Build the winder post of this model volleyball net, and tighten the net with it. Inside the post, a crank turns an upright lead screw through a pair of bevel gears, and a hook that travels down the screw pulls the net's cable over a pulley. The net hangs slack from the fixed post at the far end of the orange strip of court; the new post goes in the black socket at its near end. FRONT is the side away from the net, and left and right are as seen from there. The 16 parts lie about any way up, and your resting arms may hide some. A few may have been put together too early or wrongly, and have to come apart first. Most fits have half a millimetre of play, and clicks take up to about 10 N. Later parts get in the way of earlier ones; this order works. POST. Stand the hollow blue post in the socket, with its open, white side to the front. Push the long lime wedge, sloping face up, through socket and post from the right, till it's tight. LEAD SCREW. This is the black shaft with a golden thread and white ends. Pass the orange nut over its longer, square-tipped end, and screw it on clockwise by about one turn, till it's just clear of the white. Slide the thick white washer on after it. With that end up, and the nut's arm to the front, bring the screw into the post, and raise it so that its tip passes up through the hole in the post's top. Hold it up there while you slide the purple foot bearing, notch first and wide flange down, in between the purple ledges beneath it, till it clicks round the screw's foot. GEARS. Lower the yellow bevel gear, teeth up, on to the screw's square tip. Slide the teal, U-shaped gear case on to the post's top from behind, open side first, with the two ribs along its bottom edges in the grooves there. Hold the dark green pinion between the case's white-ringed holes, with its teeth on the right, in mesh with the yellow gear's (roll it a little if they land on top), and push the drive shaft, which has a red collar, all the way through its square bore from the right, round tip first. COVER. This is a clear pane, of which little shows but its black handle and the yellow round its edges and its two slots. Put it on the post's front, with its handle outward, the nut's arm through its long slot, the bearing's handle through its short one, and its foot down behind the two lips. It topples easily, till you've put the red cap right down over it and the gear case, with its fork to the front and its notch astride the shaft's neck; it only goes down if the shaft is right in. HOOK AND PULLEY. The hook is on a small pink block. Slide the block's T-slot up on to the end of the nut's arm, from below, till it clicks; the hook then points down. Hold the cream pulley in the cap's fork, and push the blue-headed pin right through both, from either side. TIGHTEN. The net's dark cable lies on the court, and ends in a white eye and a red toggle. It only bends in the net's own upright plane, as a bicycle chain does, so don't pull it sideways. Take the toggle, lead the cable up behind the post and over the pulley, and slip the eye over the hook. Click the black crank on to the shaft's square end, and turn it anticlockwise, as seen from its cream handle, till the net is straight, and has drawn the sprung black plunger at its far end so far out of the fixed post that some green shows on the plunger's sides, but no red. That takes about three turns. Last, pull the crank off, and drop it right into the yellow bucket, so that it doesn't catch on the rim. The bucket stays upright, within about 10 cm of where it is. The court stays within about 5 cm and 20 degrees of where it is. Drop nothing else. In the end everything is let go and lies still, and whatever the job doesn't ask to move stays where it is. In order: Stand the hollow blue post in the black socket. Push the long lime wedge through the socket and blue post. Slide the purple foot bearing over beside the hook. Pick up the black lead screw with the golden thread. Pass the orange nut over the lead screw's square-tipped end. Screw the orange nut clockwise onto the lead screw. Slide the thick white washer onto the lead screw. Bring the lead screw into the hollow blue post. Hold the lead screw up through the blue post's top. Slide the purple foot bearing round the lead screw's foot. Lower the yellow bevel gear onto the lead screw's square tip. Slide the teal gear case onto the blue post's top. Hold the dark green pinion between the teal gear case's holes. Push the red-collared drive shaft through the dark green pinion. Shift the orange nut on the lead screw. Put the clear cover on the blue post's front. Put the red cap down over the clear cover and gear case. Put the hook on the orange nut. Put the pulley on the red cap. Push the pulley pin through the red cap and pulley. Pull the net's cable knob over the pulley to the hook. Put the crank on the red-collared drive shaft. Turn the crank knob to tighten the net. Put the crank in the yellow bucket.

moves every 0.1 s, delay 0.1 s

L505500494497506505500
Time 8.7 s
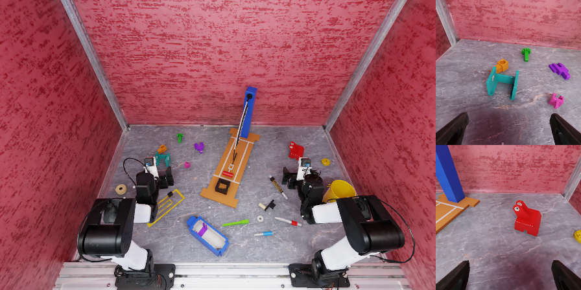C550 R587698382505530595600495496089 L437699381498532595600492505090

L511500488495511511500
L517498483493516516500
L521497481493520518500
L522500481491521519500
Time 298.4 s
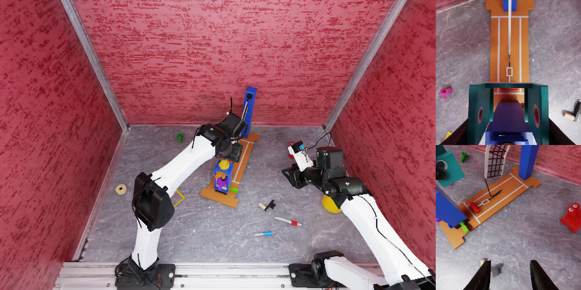C550 R566667361465566566588498548041 L512670382519586546594498465064

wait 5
L500501498
L499501495
L498501493
L498499494
L498494496
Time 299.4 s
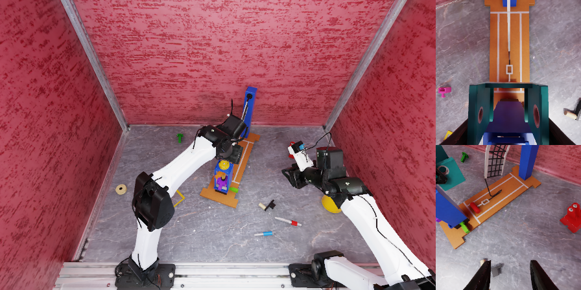C550 R566667361465566566588498548041 L512673380518588544593499464064

L499490498
L498490498
L498491498
L498493498
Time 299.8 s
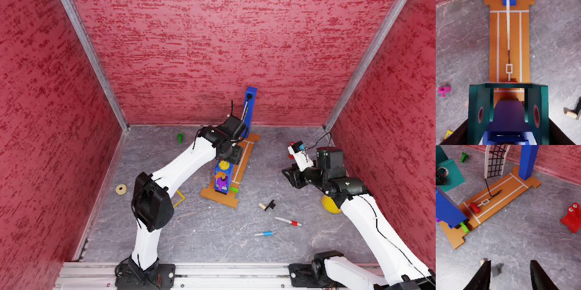C550 R566667361465566566588498548041 L512672380518587545593499464064

L499493499
L499496499
hold
hold
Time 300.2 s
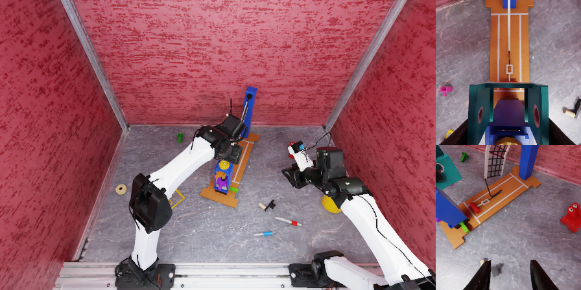C550 R566667361465566566588498548041 L512670380519587546593499464064

hold
hold
L500500499
L500500498
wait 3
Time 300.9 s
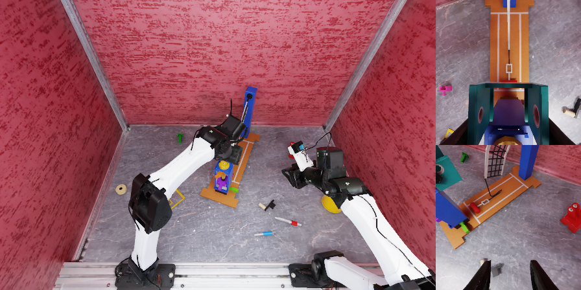C550 R566667361465566566588498548041 L512671379519587546593499464064

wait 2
L499499498
L498500496
L498500495
L498499495
L499499495
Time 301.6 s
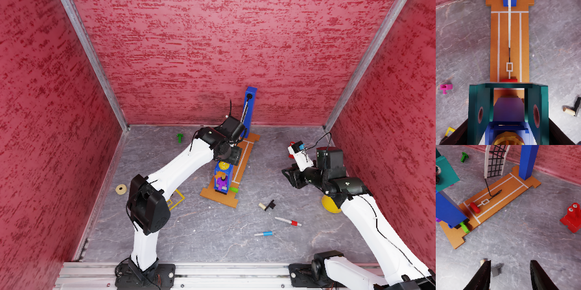C550 R566667361465566566588498548041 L511670378519587546593499464064

L498500494
L498501494
L498501494
L499501496
